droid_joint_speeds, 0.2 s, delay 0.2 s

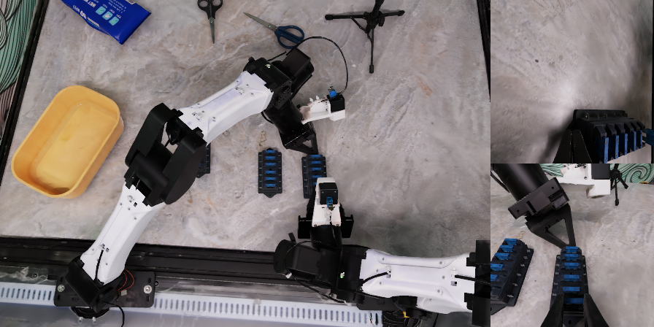R joints 78 80 19 -4 64 60, 191 -133 57, 92 -1 -39, 2 -100 5, 17. L joints -42 145 119 -56 44 27, 296 -127 19, -40 -57 -72, -83 -12 55, 0. Camera -2 -5 845, 31 3 -95, 1 -100 -3

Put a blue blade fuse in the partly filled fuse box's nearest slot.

[0.01, 0.04, 0.01, 0.00, 0.00, 0.03, 0.97, 0.00, 0.00, 0.00, 0.00, 0.00, 0.00, 1.00]
